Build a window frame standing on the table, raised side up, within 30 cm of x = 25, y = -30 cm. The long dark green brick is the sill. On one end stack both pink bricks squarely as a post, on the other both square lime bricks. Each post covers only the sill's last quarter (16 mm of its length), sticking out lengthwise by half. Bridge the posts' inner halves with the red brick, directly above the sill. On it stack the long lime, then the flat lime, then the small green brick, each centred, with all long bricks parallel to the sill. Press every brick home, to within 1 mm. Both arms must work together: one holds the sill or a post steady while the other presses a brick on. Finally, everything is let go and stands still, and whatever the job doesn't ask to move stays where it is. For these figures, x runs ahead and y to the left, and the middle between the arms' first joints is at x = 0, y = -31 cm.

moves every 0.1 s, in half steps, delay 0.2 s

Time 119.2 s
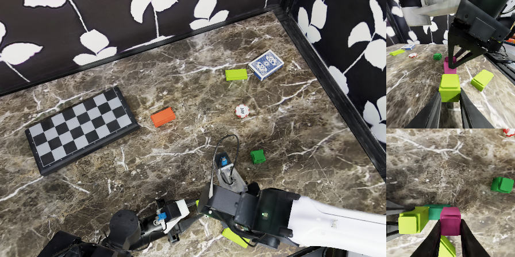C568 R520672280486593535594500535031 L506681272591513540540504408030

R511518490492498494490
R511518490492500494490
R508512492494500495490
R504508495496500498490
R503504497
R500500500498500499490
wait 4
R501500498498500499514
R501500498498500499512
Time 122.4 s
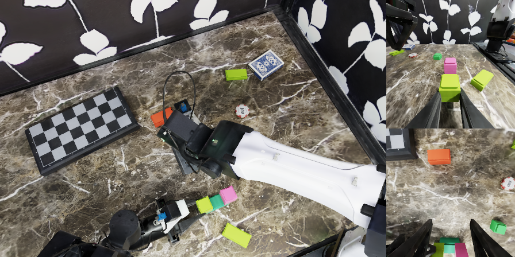C568 R499663308485593534592501538066 L506681272591513540540504408030

R449502571500496500508
R449504571500496500508
R451506570
R456512566498496499506
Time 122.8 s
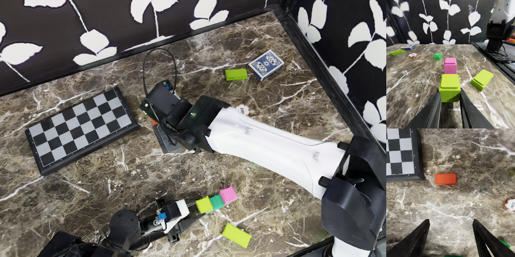C568 R489662320483592535592502540076 L506681272591513540540504408030

R463516558499496497506
R470520548
R477520536497496497500
R486516527
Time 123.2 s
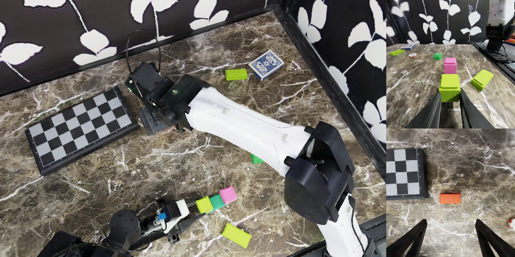C568 R480663331482591536591502541084 L506681272591513540540504408030

R495522515
R500528509
R499532506
R499536506
